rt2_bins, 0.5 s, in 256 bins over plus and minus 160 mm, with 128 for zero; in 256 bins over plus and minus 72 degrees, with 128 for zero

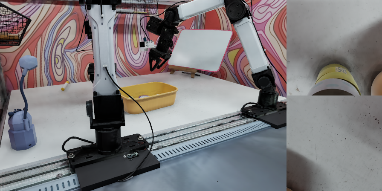R 412 -65 118, 30 17 -94, 50 -87 0, 58. L 341 209 78, 29 -11 -95, -37 -93 0, 46. Camera -461 437 320, 85 -42 -32, -45 -89 0

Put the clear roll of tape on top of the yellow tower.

0 128 128 128 128 128 128 99 128 128 128 128 128 128 157
